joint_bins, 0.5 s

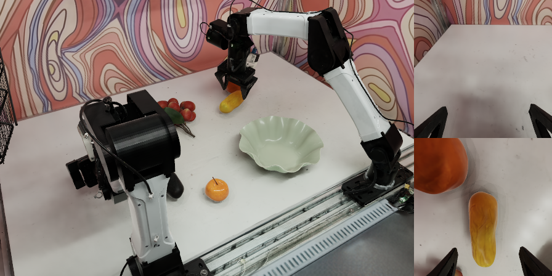R joints 20 136 125 -73 7 86, 466 -157 75, 14 -8 -99, -91 -40 -10, 74. L joints -1 88 19 44 -11 -3, 375 330 70, 89 18 -42, 19 -98 -3, 95. Camera -301 385 659, 66 -38 -64, -50 -87 1

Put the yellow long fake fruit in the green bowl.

128 131 115 144 128 128 196 128 128 128 128 128 128 255
